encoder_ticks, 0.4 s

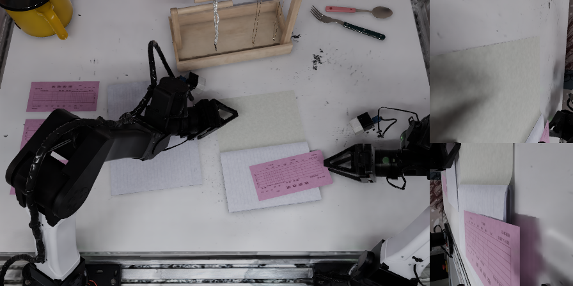R joints -25 114 51 -58 -59 -42, 247 -263 31, 11 89 -44, 4 -44 -90, 49. L joints -31 118 55 27 34 -57, 364 -24 32, 29 -82 -50, 0 -52 85, 49. Camera -4 -1 852, 35 1 -94, 0 -100 -1
1761,3351,2626,1385,1377,1575,49,1701,3395,2674,2360,2436,1395,49

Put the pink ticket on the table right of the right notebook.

1810,3304,2569,1494,1364,1667,50,1698,3417,2664,2338,2419,1392,50
